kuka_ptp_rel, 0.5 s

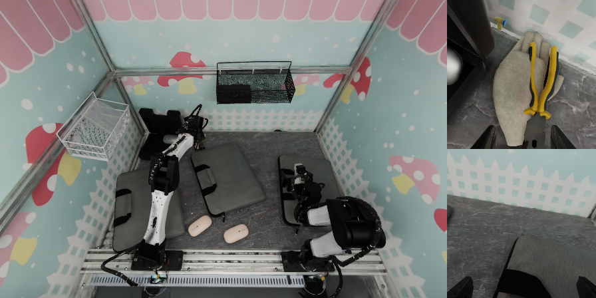R joints -2 88 11 67 -4 -8, 362 -298 119, 98 6 -17, 9 -99 14, 92. L joints -14 139 121 -32 -17 -32, 614 209 91, 65 16 -74, 39 -91 15, 47. Camera -124 34 883, 63 1 -77, 1 -100 0

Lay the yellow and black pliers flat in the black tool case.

L: PTP_REL {A1 -0.56, A2 4.28, A3 5.34, A4 -0.74, A5 0.32, A6 4.79}
L: GRIP(46.2)
